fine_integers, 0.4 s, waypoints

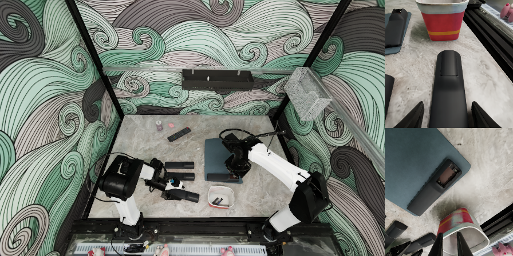R 231 -149 138, -2 1 -100, -73 -69 1, 18. L 175 112 17, -21 -86 -47, -97 23 0, 57. Camera -119 64 901, 64 -1 -77, 1 -100 2
23102,-14945,13850,28833,-12456,-310,1838,17483,11209,1687,13425,-16980,8034,5702

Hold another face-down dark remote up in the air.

23101,-14944,13860,28819,-12451,-328,1812,17266,11241,830,13423,-17049,8052,5672
